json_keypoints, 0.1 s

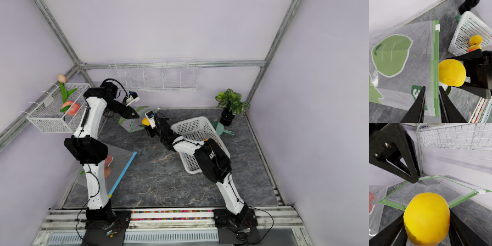R 461 149 176, 70 69 -21, 70 -71 0, 62. L 483 219 217, 23 -54 -81, -69 -68 25, 21. Camera -52 -61 791, 64 -1 -77, -2 -100 0
{"right": {"points": [377.6, 66.4, 200.7, 432.4, 178.0, 176.0, 490.0, 119.6, 175.9]}, "left": {"points": [454.9, 283.8, 314.1, 468.5, 205.5, 221.9, 496.7, 233.4, 211.4]}}

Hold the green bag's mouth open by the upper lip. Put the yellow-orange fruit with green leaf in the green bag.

{"right": {"points": [401.6, 82.6, 195.4, 458.7, 192.5, 172.4, 512.4, 138.1, 172.8]}, "left": {"points": [455.8, 283.7, 311.4, 470.2, 207.2, 218.3, 494.8, 231.7, 209.0]}}
